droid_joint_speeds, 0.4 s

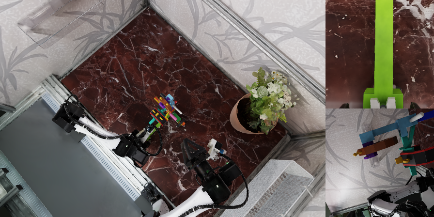R joints -10 84 87 -88 -82 19, 269 -182 356, 19 97 -14, -27 -9 -96, 46. L joints -75 107 71 -46 -29 -74, 174 -24 59, 50 1 -86, 3 -100 1, 57. Camera 179 -152 1166, 15 15 -98, 71 -70 0

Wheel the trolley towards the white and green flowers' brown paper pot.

[0.00, 0.00, 0.00, 0.00, 0.00, 0.00, 0.51, 0.00, -0.01, -0.01, 0.00, 0.00, 0.00, 0.39]
